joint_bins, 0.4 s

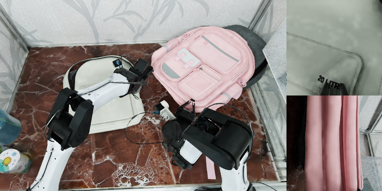R joints 45 117 24 84 76 -83, 325 -212 100, 84 -53 -4, 5 0 100, 41. L joints -38 139 110 -43 -32 -60, 469 58 29, 52 28 -81, 46 -89 -1, 11. Camera -7 -26 789, 48 0 -87, -4 -100 -2

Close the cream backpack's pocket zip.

128 128 128 128 128 128 0 128 127 127 130 128 128 0
